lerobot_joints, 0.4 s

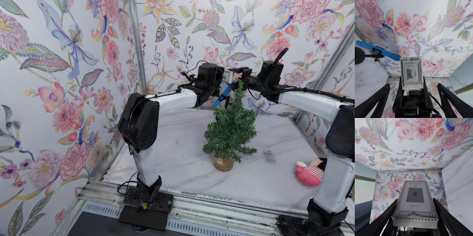R joints 26 108 97 7 -24 90, 488 6 385, 65 76 -4, -5 -1 -100, 64. L joints -33 89 77 9 -12 -92, 444 63 391, 94 -33 -3, 3 -1 100, 93. Camera -261 136 653, 79 14 -59, 18 -98 0
{"right_j1.pos": 26.1, "right_j2.pos": 107.6, "right_j3.pos": 97.3, "right_j4.pos": 6.9, "right_j5.pos": -24.5, "right_j6.pos": 89.8, "right_grip.pos": 68, "left_j1.pos": -33.0, "left_j2.pos": 88.7, "left_j3.pos": 77.2, "left_j4.pos": 9.1, "left_j5.pos": -12.0, "left_j6.pos": -91.5, "left_grip.pos": 99}

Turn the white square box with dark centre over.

{"right_j1.pos": 26.1, "right_j2.pos": 107.0, "right_j3.pos": 97.1, "right_j4.pos": 7.1, "right_j5.pos": -24.4, "right_j6.pos": 89.3, "right_grip.pos": 24, "left_j1.pos": -33.0, "left_j2.pos": 88.7, "left_j3.pos": 77.2, "left_j4.pos": 9.1, "left_j5.pos": -12.0, "left_j6.pos": -91.5, "left_grip.pos": 100}
